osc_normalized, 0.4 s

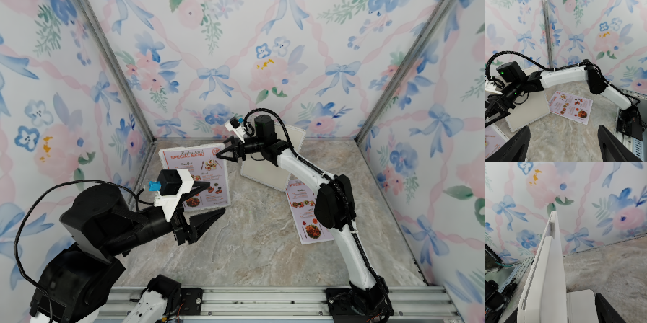R 440 157 251, -15 98 -12, 93 10 -36, 59. L 148 139 426, 50 -85 -16, -86 -50 0, 69. Camera -51 74 797, 63 0 -78, 0 -100 0

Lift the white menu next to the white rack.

[0.019, -0.249, 0.019, -0.010, 0.032, -0.011, -0.30, 0.000, 0.000, 0.000, 0.000, 0.000, 0.000, -0.52]
